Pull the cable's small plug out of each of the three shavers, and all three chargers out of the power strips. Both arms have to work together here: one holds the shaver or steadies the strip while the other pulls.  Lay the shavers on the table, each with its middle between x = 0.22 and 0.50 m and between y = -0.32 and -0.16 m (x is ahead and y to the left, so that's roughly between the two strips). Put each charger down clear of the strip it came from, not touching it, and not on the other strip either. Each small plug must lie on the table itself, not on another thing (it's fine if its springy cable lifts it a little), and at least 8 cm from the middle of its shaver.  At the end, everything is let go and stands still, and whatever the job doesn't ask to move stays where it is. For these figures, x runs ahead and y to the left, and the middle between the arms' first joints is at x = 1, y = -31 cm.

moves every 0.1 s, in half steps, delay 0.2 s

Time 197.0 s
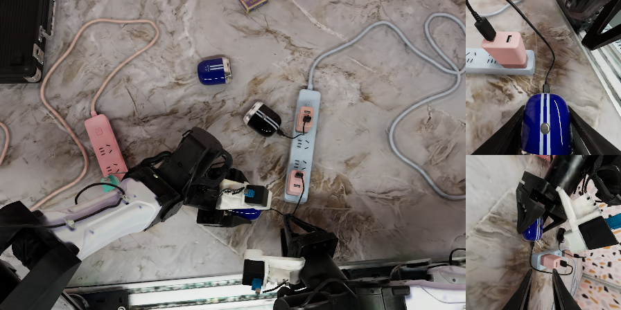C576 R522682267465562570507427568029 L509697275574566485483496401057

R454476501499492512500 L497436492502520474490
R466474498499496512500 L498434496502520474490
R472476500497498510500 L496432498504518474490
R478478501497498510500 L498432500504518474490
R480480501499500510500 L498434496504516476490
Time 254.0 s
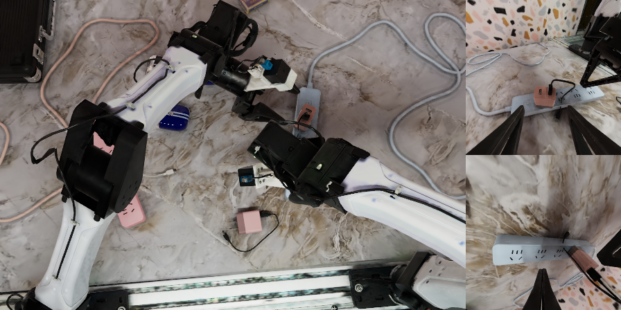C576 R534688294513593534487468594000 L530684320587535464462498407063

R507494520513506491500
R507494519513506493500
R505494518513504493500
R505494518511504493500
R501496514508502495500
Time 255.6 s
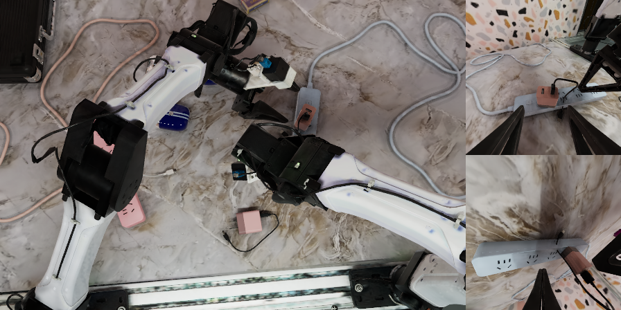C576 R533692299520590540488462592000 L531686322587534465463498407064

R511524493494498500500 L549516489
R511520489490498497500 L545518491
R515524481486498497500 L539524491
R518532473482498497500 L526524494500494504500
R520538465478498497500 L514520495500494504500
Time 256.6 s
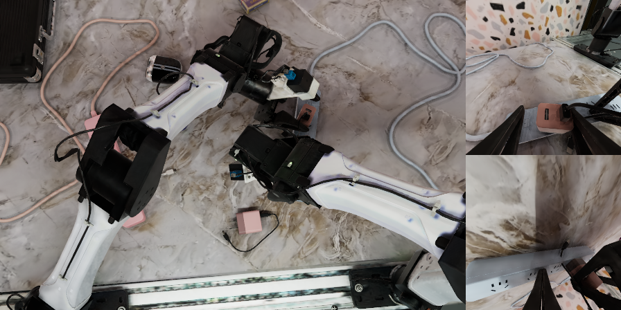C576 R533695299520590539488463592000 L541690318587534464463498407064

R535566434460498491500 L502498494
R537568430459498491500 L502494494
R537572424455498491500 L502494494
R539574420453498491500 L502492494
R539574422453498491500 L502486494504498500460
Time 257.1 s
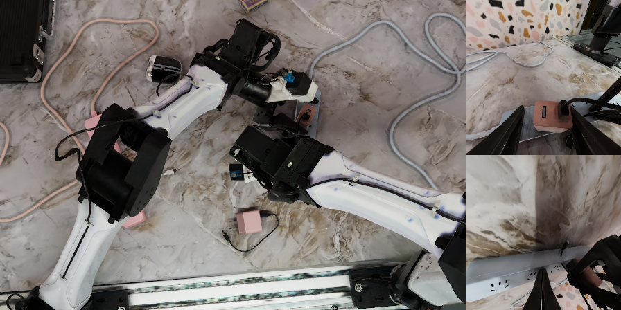C576 R533695299520590539488463592000 L540692317587534464463497407064

R539574422453498491500 L502478494504498498460
R539574422453498491500 L504474496504500496460
R539574420453498491500 L504474500504500496460
R539574420453498491500 L504474500504500496460
R539574420453498491500 L504474500504500496460
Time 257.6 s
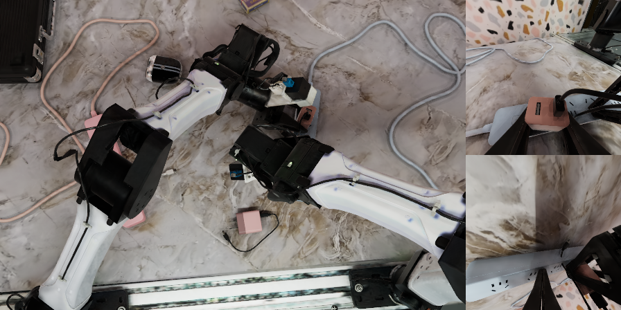C576 R533695299520590539488463592000 L540693316587535465464496407041

R537574422455498491500 L504474500
R537574422455498491500 L504474500
R537572422455498491500 L504476500
R537572422455498491500 L504476500
R537572422455498491500 L502476500
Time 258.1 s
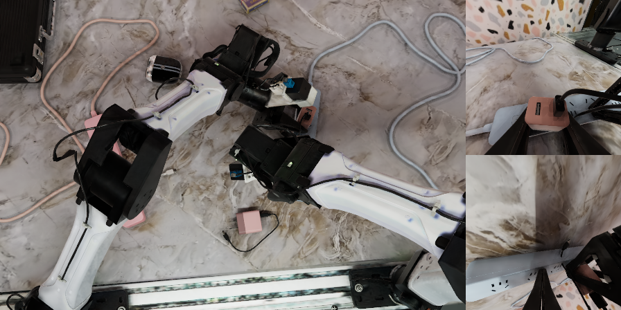C576 R533695299520590539488463592000 L540693316587536466465497406041

R537572422455498491500 L502476500
R537572422455498491500 L502478500
R537572422455498491500 L502478500
R537572422455498491500 L502478500
R537572422455498491500 L504466494495504492490
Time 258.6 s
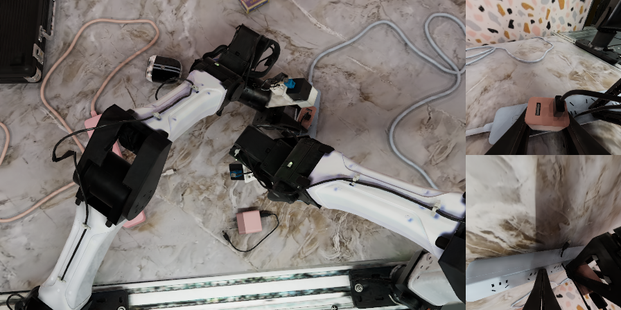C576 R533695299520590539488463592000 L540693316587537467465497406041

R537572422455498491500 L505452488489506489490
R537572422455498491500 L505432482485510485490
R537572424455498491500 L506410476481512479490
R537572424455498491500 L506404472482514477490
R537572422455498491500 L506398470480516475490
R537572422455498491500 L506394470482516473490
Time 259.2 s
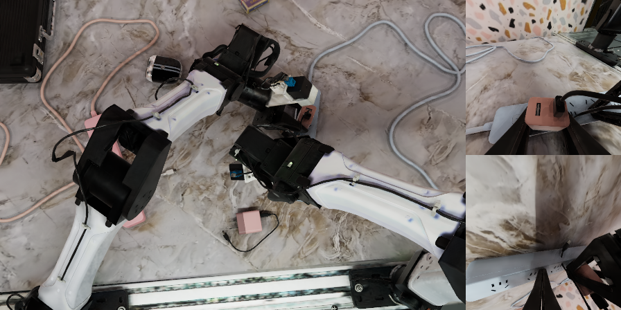C576 R533695299520590539488463592000 L540693317587537467466494406041

R537572422455498491500 L506390470482518473490
R537572422455498491500 L506388470482518471490
R537572422455498491500 L506386470484518471490
R537572422455498491500 L506384470484518471490
R537572422455498491500 L506380468484520469490
R537572422455498491500 L506378468484520469490
R537572422455498491500 L506376468484520469490
R537572422455498491500 L506376468484520469490
R537572422455498491500 L506376468484520469490
R537572422455498491500 L506376468484520469490
R537572422455498491500 L506376468484520469490
R537574424455498491500 L506380470484520469490
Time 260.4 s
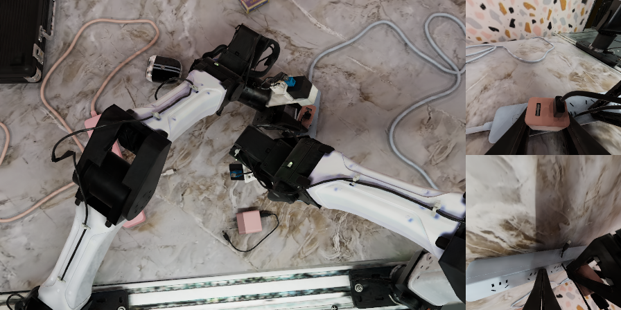C576 R533695299520590539488463592000 L540693317587537467467494406041

R537574424455498491500 L508384470482520469490
R537576422453498489500 L508388470482520469490
R537578422453498489500 L508392468480520469490
R537582420453498489500 L506398468480520469490
R535584420451498491500 L506402466480520469490
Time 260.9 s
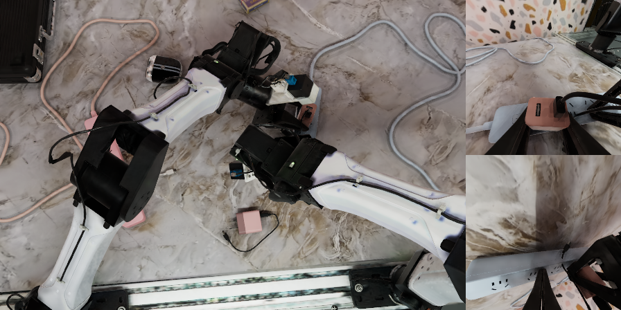C576 R533694299520589540488462592000 L540691317587538467467495406041

R535582420453498491500 L504414466486520469490
R537574426455498491500 L496562494502506496490
R537574426455498491500 L503734522486492529490
R537574426455498491500 L511812541475482546490
R537574426455498491500 L511790539479480547490
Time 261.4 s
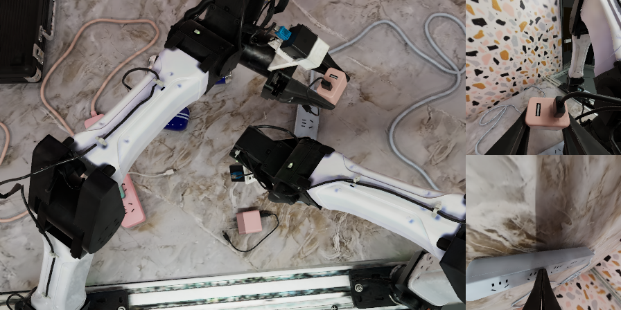C576 R533695298520590538487464592000 L540640308587507451450511414041

R537574426455498491500 L510728533491482538490
R537574426455498491500 L510664531504484526490
R537574426455498491500 L508626527509488521490
R537574426455498491500 L506606522507490517490
R537574426455498491500 L505588518503492514490
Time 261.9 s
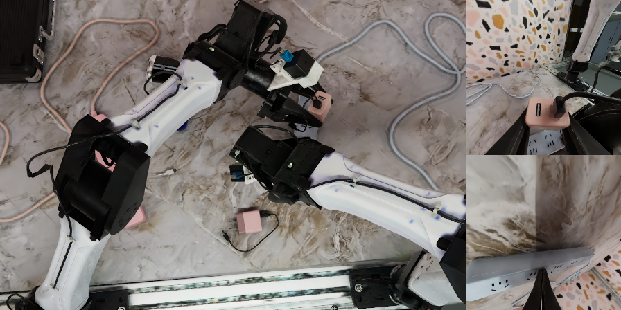C576 R533695298520590538487464592000 L541665310587514453453495412041

R537574426455498491500 L503564514501492512490
R537574426455498491500 L501534508501496508490
R537574426455498491500 L502510504
R537574426455498491500
R537574426455498491500
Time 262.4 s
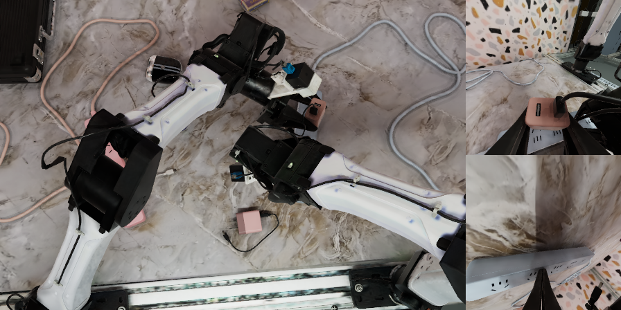C576 R533695298520590538487464592000 L541677312587522457457493410041

R537574426455498491500 L502494502
R537574426455498491500 L502492502
R537574426455498491500 L500494500
R537574426455498491500
R537574426455498491500
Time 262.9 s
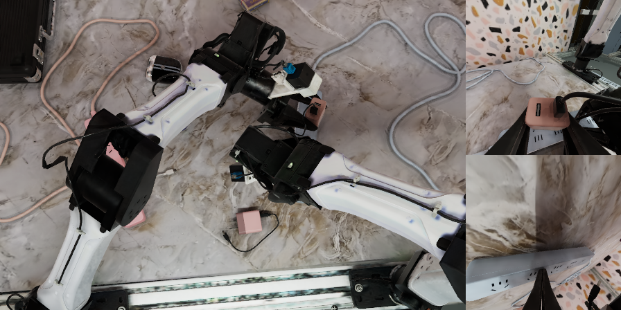C576 R533695298520590538487464592000 L541677312587522457457494410041

R537574426455498491500
R528560442464500492500 L472508500498494506490
R517548457474500494500 L442516502495488514490
R517546461476500494500 L440516502497486516490
R509526479486500497500 L427502509501480522490
R504506500498502500500 L423484513506476524490
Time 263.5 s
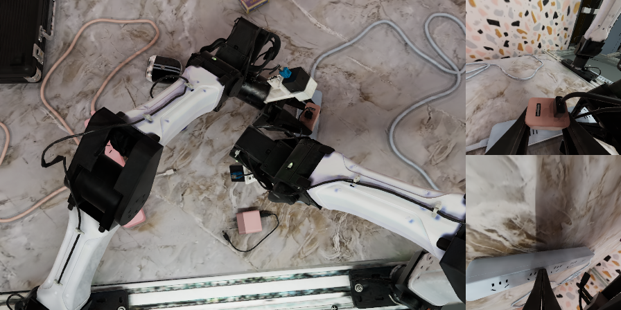C576 R533695298520590538487464592000 L536684311587525458460484409041

R504504502500502500500 L437476508509480521490
R497482484500504504500 L453478509508476525490
R492458463501506510500 L467488510506474530490
R494454464501506510500 L476490504502478526490
R514436471503506516540 L479488511502476526490
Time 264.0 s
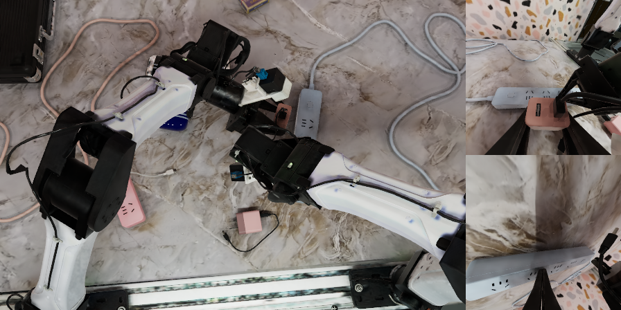C576 R533695297521590538489464592000 L525685312587539469475479405041

R537428482503510520540 L479488509502476528490
R549430483501510520540 L478488504502474528490
R547452483502514528519 L474488504500472532490
R537482480500516532511 L470490506499468538490
R529498482501518540500 L470494506499464542490
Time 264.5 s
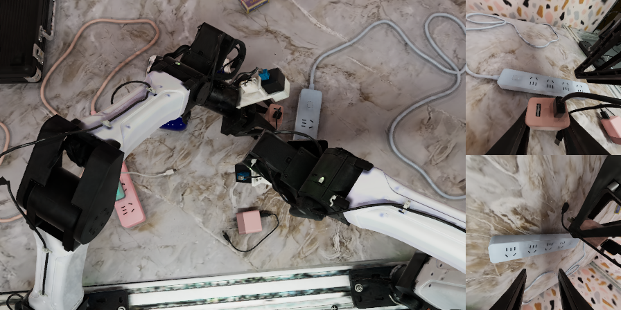C576 R536680295510589544498456590055 L522687314582553479492474404041

R515496491505520548500 L468498502497462544490
R506488496508522555500 L466502500497460546490
R498484500510520557500 L462502503497460548490
R496484502510520557500 L460502503497460548490
R496484502510520557500 L457498507497460548490
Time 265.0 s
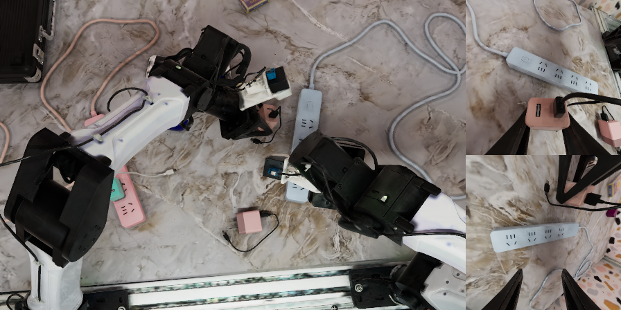C576 R543678292494588547521455587057 L518690314568573491518472406041

R496484504512520559500 L461490511499458546490
R496482504514520559500 L463484516503458544490
R494480506514518559500 L461488513501458544490
R492476505514518557500 L457494511499458546490
R487480507509510543500 L459500511499458548490
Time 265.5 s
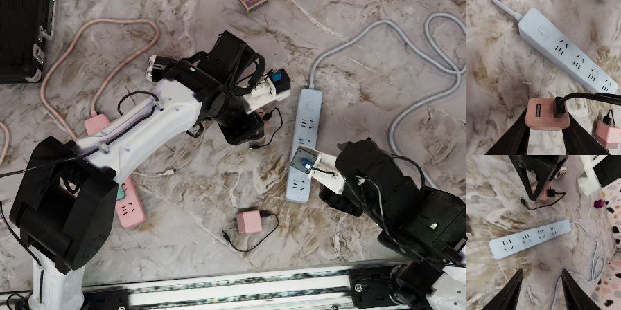C576 R546676292477579556547459578057 L512694313545589499545476414041

R484486505506504530500 L459512507497458550490
R481490507505500518500 L460530501495462548490
R486496503503498514500 L460536497493468542490
R488498503503498510500 L462532497496474534490
R488498503503498510500 L468522502498478528490
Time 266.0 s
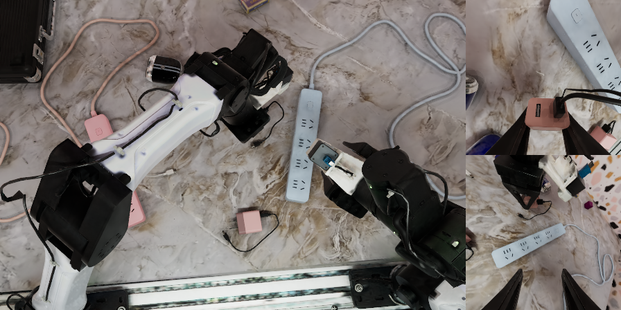C576 R546673293469573561558463573057 L509695315522597504565488425041

R492500503501498508500 L474510504503484520490
R494498502502498506500 L482508505503486518490
R496496502 L486510503503486518490
L488516503503486518490
L486514501501488516490
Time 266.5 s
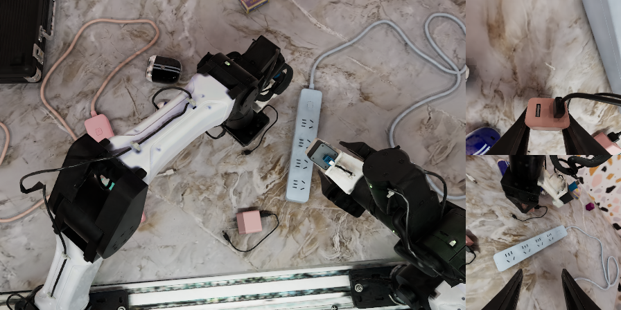C576 R544674293465572561558466574057 L507699314512599502572493431041

L484508501501492514490
L486500505503494510490
L488496505505496508490
L488496505503496508490
L488498505504496506518
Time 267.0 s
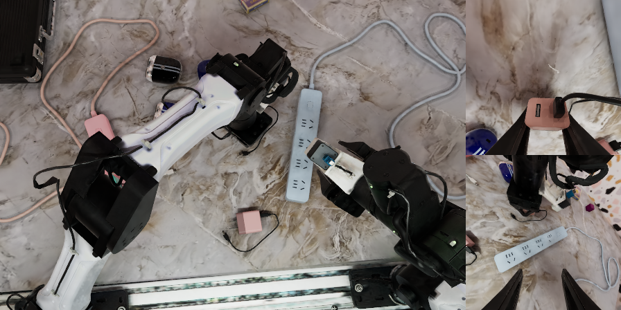C576 R544674293465571561558466574057 L507701314508600502575495434041

L490498503504496506518
L494500502504498504517
L494500500
hold
hold
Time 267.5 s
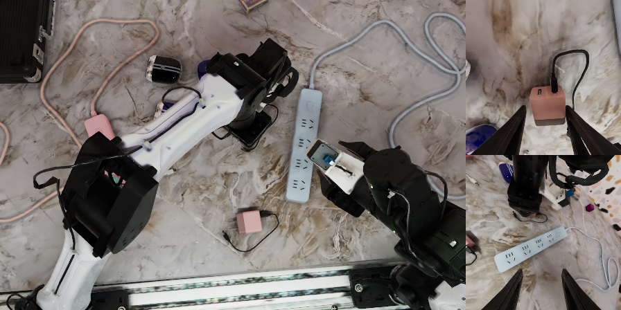C576 R544674293465571561558466574057 L506701315505600504576499435058

hold
L498500496
hold
L500496498
L502494500
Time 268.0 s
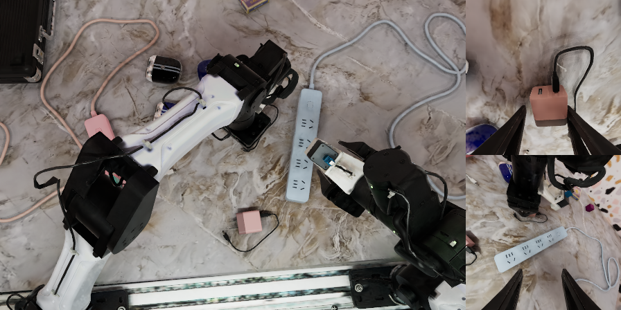C576 R544674293465571561558466574057 L505701315504600504576499435058

L502494500
L502492502
L502492502
L502492502
L502492502
L504494502
L504494502
L504494502
L504494502
L504494502
L502494502
L502496502
L502496502
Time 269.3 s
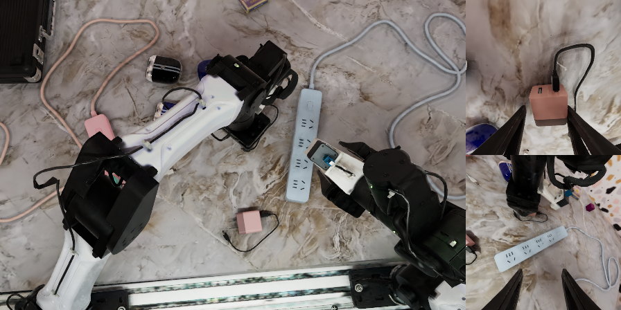C576 R544674293465571561558466574057 L505701314504600504576499435058

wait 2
R476502496502502504500 L502468500
R453504491501504508500 L504438498
R454504493503506508500 L504440496
R446504500505512514500 L479448487494492500500
R438504504507518517500 L451468477488484501500
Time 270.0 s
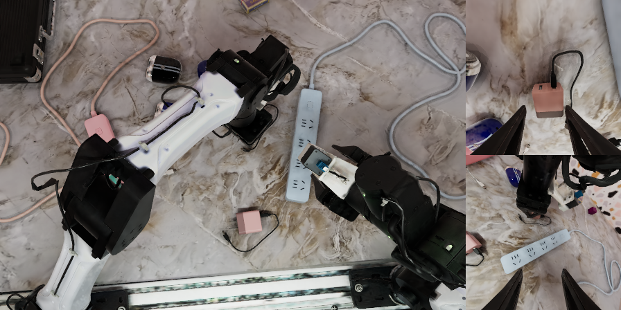C576 R538674290461571559556467576057 L507694316506600506576499435058

R424506499507520520500 L436478472482478503500
R418504498508520523500 L418494472478472503500
R420498505508524527500 L410506474478468503500
R415488506510526529500 L406516470476466502500
R437480512510522527500 L436518476480476503500
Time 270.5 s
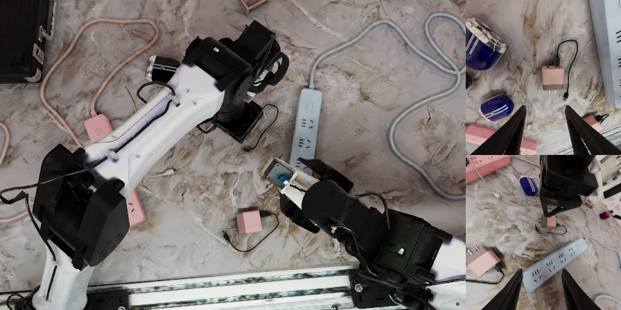C576 R524679286460570560559470575057 L497686313507600502582495444058

R433476511512522529500 L439514476482476499460
R427478509512520529500 L436514476482474499460
R412486502510520527500 L418514468478468499461
R434486504508516523500 L437512482484474499481
R435482506508518525500 L439512478482474499500
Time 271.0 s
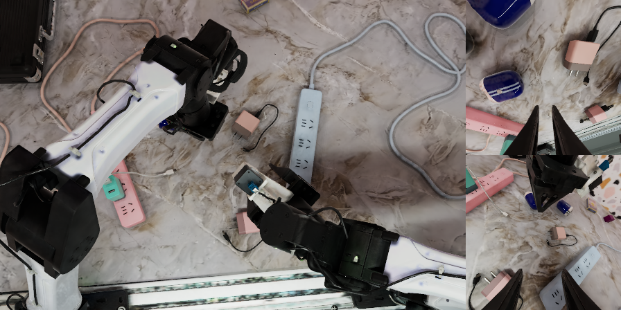C576 R510681284458564564566473570057 L483687309508599493591490459005

R429484505510518527500 L438514474480474499500
R412490498510518527500 L424516467478470499500
R434492500508514523500 L436514474482476499500
R438488502508516523500 L436512472480476499500
R432488501508518525500 L436512468478476499500
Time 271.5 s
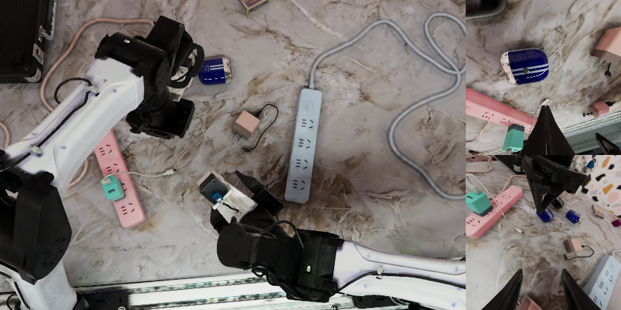C576 R495682282455558568572478566057 L470687308511599488596487476000

R414494496508518525500 L424514461474470498500
R438498496507514520500 L438512466478476499500
R442498498507516520500 L440510464478476499500
R438496498507516520500 L438510462478476497500
R416500492508516523500 L427512457474472496500
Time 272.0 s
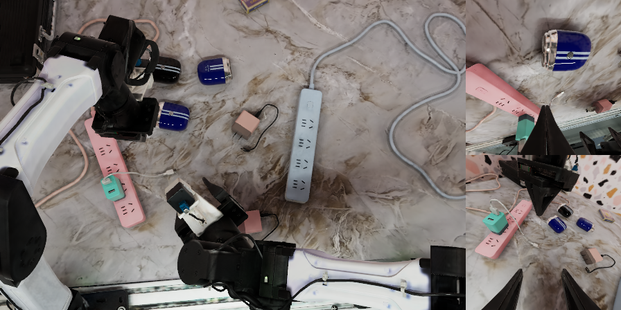C576 R483682280453552572577484562057 L458687306515598484598484491000

R440500494507514519500 L438512462476476498500
R446502496507514519500 L444510462476478498500
R442502498507516519500 L445510458476478496500
R428504495507516519500 L441510456474478496500
R442508492505514516500 L445510460476480496500
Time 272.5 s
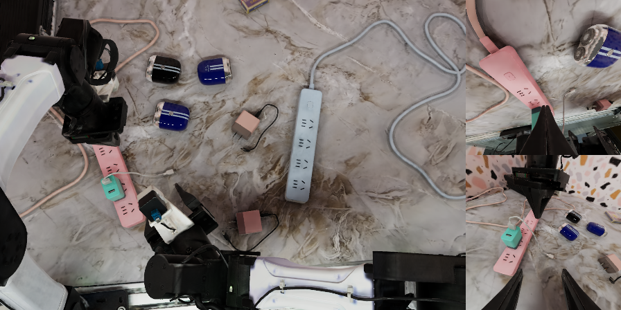C576 R468682278452545575581490558057 L446687303519596479598482508000

R458508495505512512500 L470508466482490497500
R468508500505512512500 L492510467484498497500
R468508500505512510500 L502510468484500497500
R472510498505512508500 L502510470486500497500
R478512497505510508500 L502510470486500497500
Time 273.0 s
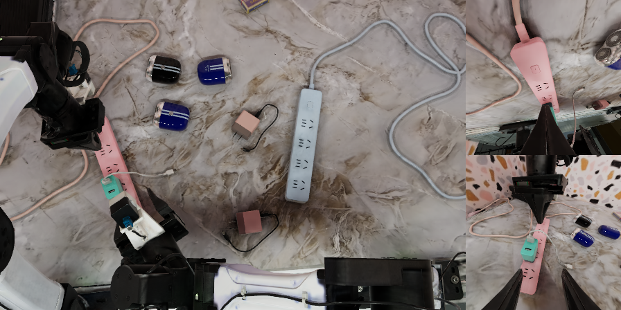C576 R457683276451541577583496555057 L439687302521595477597482517000

R484512499506510506500 L502510472486500497500
R488514501504510504500 L502508476488500497500
R486512501504508504500 L501506486492500497500
R486512499504508504500 L501506492
R490516497504508502500 L498504496
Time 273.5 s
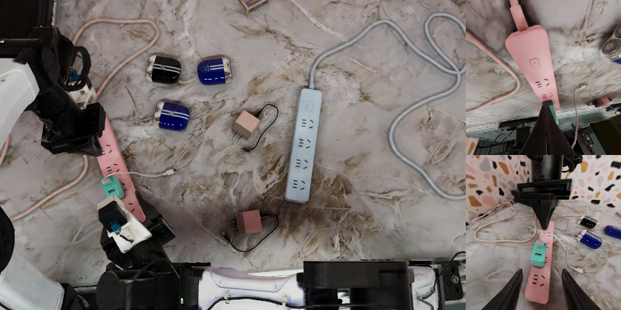C576 R452683275451538578585499553057 L440687299522594473597482518000

R494518498504508502500 L498504498
R500516500504506500500 L498506498
R504514502504506500500 L498506500
R506514504504506500500 L498504500
R506514504504506500500
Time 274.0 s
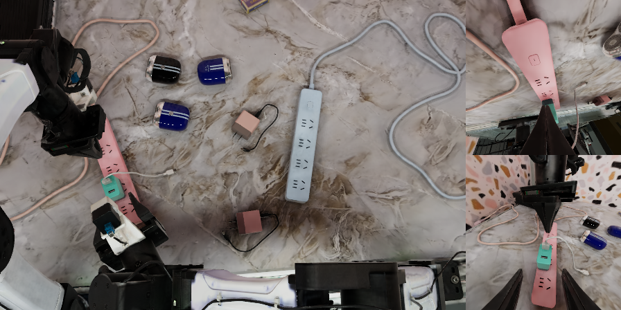C576 R450683275451537579585500553057 L440687298523593472597482518000

R506514502504506500500 L500504502
R504514502502506498500
R504512500
R502506500
hold
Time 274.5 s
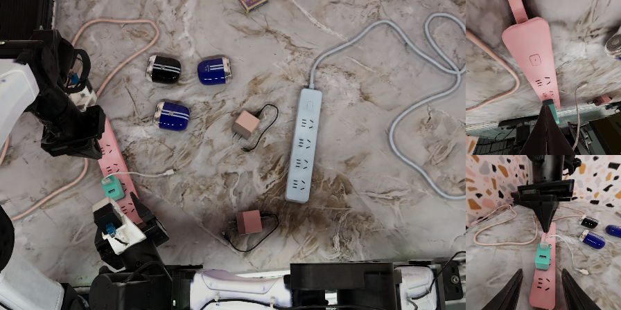C576 R450685275453536580586499551057 L439688298523593471597482518000

hold
hold
hold
hold
hold
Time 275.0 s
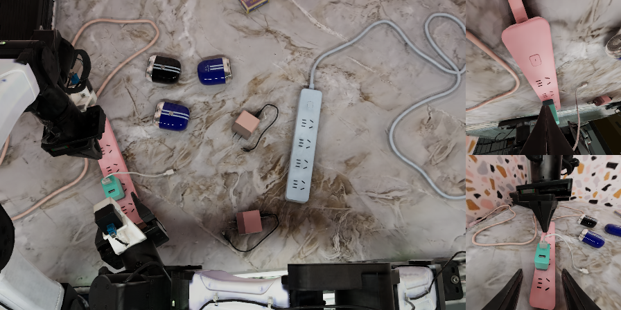C576 R450684275453536581587500550057 L439688298523593471597482518000

hold
hold
hold
R489506511 L506520498
R480512525 L513542493
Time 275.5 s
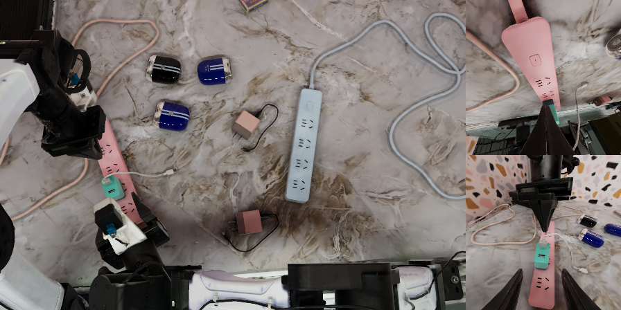C576 R450685275454536581587499550057 L439688298523593471597482518000

R474516532 L513554491
R474520534 L511554493
R473518540 L508536505
R471514538 L503522510506500502500
R469512536 L501516510506500504500
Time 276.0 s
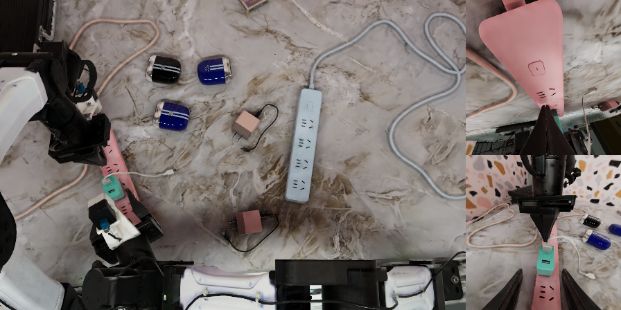C576 R447688279455536582587498549057 L440695296523593471597482518000

R472512534 L499520510506500506500
R478508525 L495530512505500508500
R487504515 L491538515507502509500
R491500507 L489548517507502511500
R492500505 L487556519507504513500
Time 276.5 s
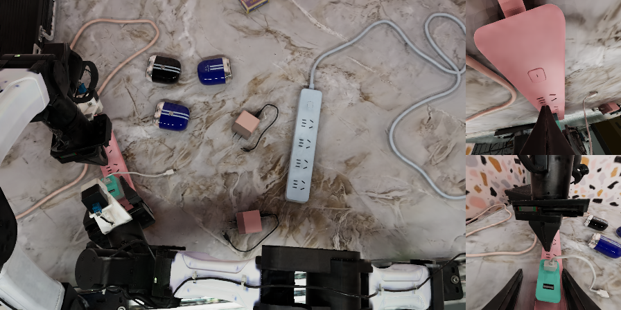C576 R443690284455536582587498549057 L440696297523593471597482519000

R492500505 L483564521509504515500
R492500505 L483562521509504515500
R495500508 L480568523509504517500
R499502508 L478574525511504517500
R504502506 L476578526511504519500
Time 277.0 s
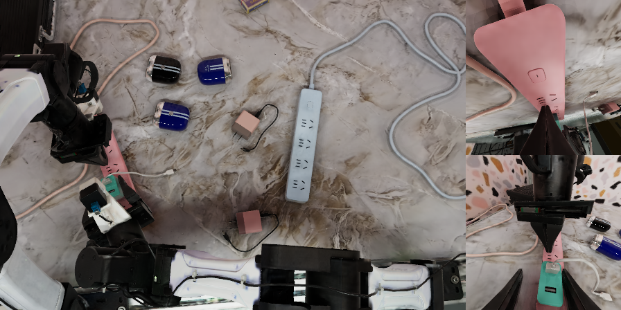C576 R442690284453536581586499550057 L440696297523593471597482519000

R506504502 L474584528511506519500
R506506498 L474584526511506519500
R510506501500502498460 L474584526511506519500
R514506501500502498460 L474584526511504521500
R512506499500500498461 L476584528511504519500
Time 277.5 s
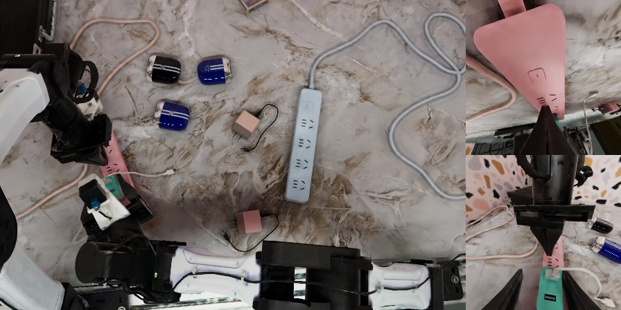C576 R443689286454535581587499550039 L440696297523593471597482519000

R503506490498496500475 L476584526511504519500
R503508488498496500475 L476584526511504519500
R503508488498496500475 L476584526511506519500
R503508488 L476584526511506519500
R503508490 L476584526511504519500
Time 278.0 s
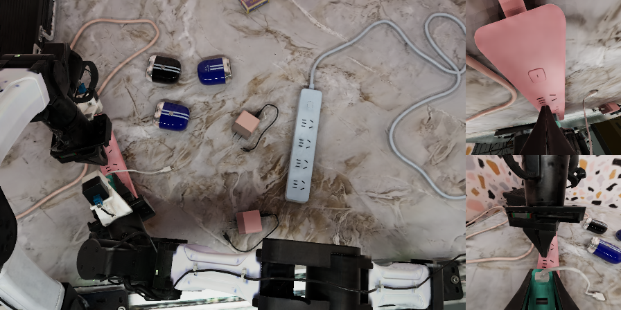C576 R443689287455535582588499548026 L440696297522593471597482519000

R503506490 L476584526511504519500
R503506490 L476584526511504519500
R503506490 L476584526511506519500
R505506492 L476584526511504519500
R500478500502502506490 L476584526511504519500
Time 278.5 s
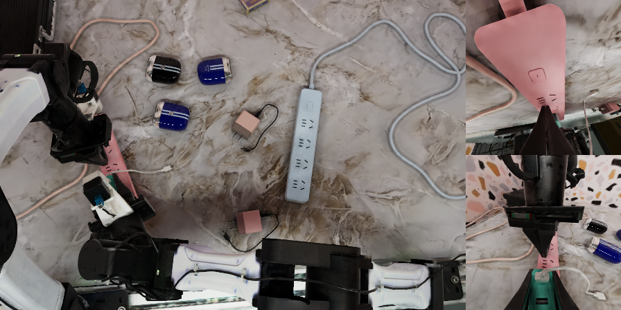C576 R444689287455534582588500548026 L440696297522593471597483519000

R497450508505508516490 L476584526511504519500
R495430510508510523490 L476584526511504519500
R495410512510512529490 L476584526511504519500
R495402512510514531490 L476584526511506519500
R495394514512514533490 L476584526511504519500
R495392514512516535490 L476584526511504519500
R495388514512516535490 L476584526511504519500
R495386514512516537490 L476584526511506519500
R495384514512516537490 L476584526511504519500
R495382514512516537490 L476584526511504519500
R495380514511516539490 L476584526511504519500
R495378514511518539490 L476584526511504519500
R495376514513518539490 L476584526511506519500
R495376516513518539490 L476584526511504519500
R495376516513518539490 L476584526511504519500
R495376516513518539490 L476584526511506519500
R495376516513518539490 L476584526511506519500
R495376516513518539490 L476584526511504519500
R495378516511518539490 L476584526511504519500
R497380516511516539490 L476584526511504519500
R497382518511516539490 L476584526511506519500
R497386516512516537490 L476584526511504519500
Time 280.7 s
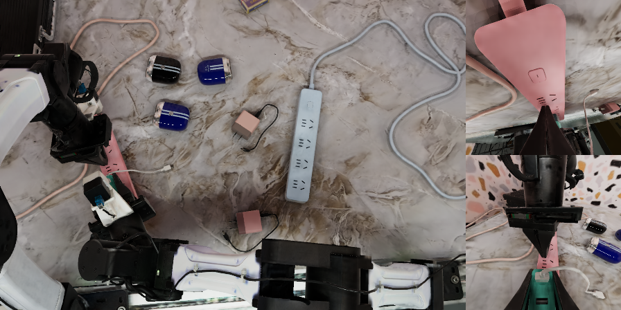C576 R444689287455533583588500548026 L440696297522593471597482519000

R495392514510514535490 L476584526511504519500
R499478512501504512490 L476584526511504519500
R506622502494494468490 L476584526511504519500
R496710496490488437490 L476584526511504519500
R491710489490486435490 L476584526511504519500
